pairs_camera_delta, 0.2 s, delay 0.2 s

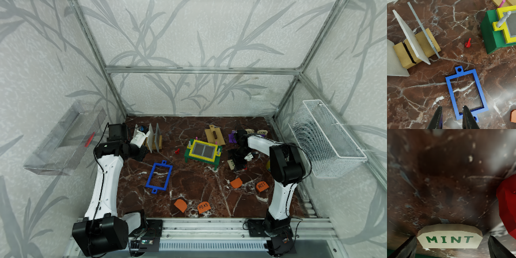R 237 213 957, -26 67 69, 26 74 -62, 79. L -237 105 760, 24 13 96, 90 35 -27, 22. Camera 886, 1 -64 -77

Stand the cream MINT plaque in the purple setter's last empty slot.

R: position x=+0 y=-2 z=+2 rotation rx=+0.6 ry=+0.0 rz=+0.1 grip=+1 | L: position x=+0 y=+0 z=+0 rotation rx=+0.0 ry=+0.1 rz=+0.0 grip=+1
